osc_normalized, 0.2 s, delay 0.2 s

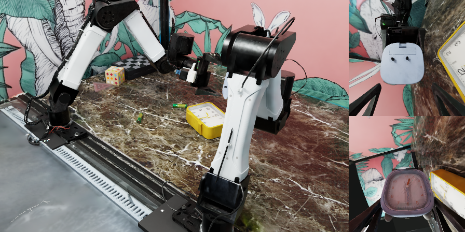R 365 -91 144, 37 93 -8, -25 2 -97, 90. L 403 -7 131, 3 -100 -7, -25 6 -97, 94. Camera -406 -567 579, 62 59 -51, 69 -73 0

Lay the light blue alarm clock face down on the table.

[0.000, 0.000, 0.000, 0.000, 0.000, 0.000, -0.71, -0.008, -0.037, 0.006, 0.003, -0.005, 0.003, -1.00]
